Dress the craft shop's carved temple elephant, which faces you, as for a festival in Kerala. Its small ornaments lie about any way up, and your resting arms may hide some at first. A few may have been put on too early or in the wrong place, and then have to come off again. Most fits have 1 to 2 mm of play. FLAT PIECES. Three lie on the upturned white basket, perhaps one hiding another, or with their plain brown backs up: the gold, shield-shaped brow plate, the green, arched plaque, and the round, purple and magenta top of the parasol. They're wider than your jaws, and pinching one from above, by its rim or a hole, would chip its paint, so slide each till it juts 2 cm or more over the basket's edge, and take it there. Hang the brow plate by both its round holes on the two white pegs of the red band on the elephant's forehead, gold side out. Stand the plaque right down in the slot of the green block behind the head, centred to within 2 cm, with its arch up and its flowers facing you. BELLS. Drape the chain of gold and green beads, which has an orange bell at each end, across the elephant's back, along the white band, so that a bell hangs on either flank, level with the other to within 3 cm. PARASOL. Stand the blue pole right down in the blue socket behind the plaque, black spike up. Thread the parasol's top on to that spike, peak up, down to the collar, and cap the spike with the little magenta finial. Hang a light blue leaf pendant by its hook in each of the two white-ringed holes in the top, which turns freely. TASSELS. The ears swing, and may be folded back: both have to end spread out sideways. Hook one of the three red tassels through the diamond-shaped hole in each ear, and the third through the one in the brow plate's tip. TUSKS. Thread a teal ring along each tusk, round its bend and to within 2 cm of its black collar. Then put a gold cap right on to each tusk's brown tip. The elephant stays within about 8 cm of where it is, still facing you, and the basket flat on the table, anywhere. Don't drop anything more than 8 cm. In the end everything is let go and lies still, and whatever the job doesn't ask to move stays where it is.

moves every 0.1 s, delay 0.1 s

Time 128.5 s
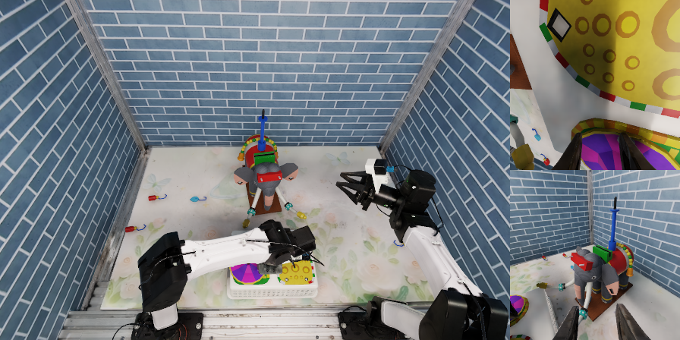C550 R563645365414507551551500586034 L509696326492595531502531405036

L483503498497498506500
L488503498498499505500
L492503498498500503500
L493503498499499503500
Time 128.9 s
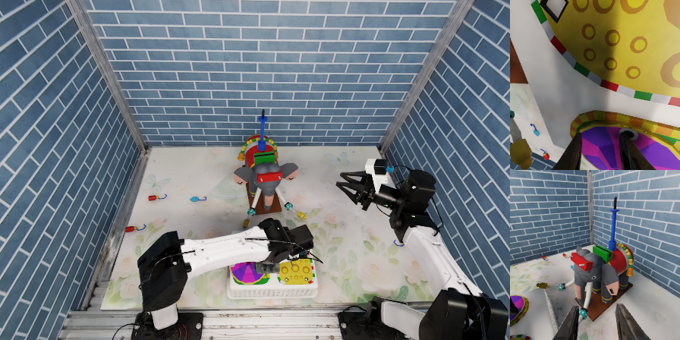C550 R563645365414507551551500586034 L507696326489595530502530405036

L493503498499499503500
L493503498499500503500
L493503498499500503500
L493503498499499503500
L493503498499499503500
L493503498
L494491491494503501500
L494480484489506500500
L501478472480513496500
L513478464473519489500
